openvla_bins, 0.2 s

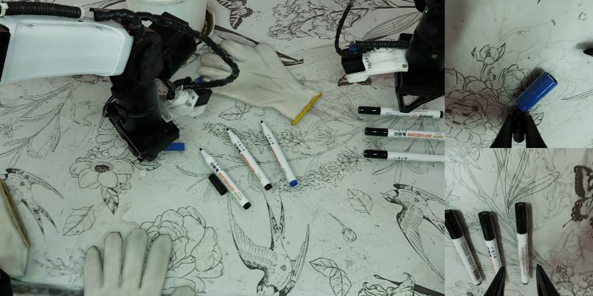R 291 -80 802, 1 53 85, 14 -84 52, 32. L -117 5 795, -2 52 85, 61 68 -41, 13. Camera 703, 0 -51 -86

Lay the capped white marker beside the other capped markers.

108 136 123 130 136 140 76 126 121 115 127 130 112 0
